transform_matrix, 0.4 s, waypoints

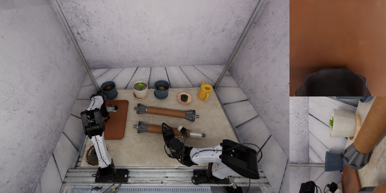R 256 -35 166, 95 29 -13, -8 -16 -98, 44. L 412 434 47, -3 17 -98, -88 -47 -5, 79. Camera -123 50 924, 65 5 -76, 1 -100 -5
right matrix: 0.305 -0.082 0.949 0.256 -0.943 -0.162 0.289 -0.035 0.130 -0.983 -0.127 0.166; gripper: 0.044
left matrix: 0.468 -0.883 -0.034 0.412 -0.868 -0.466 0.174 0.434 -0.169 -0.052 -0.984 0.047; gripper: 0.079

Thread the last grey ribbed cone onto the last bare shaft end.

right matrix: 0.305 -0.081 0.949 0.256 -0.943 -0.163 0.289 -0.035 0.131 -0.983 -0.127 0.166
left matrix: 0.507 -0.856 0.103 0.412 -0.854 -0.484 0.190 0.427 -0.112 -0.185 -0.976 0.110; gripper: 0.063
